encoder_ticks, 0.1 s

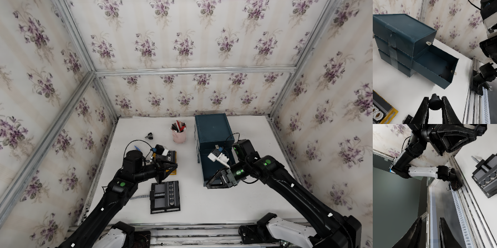R joints 27 66 58 -48 -72 10, 126 -54 285, -29 93 -25, 48 -8 -87, 24. L joints -22 56 40 -8 43 -1, 236 83 242, 36 -88 -32, -84 -46 31, 15. Camera -114 34 904, 66 -2 -75, -5 -100 -2
2352,2799,2703,1503,1228,2167,24,1800,2689,2497,1952,2543,2032,15

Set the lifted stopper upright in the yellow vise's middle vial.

2345,2935,2894,1084,1324,1683,25,1759,2873,2687,1672,2274,2000,0
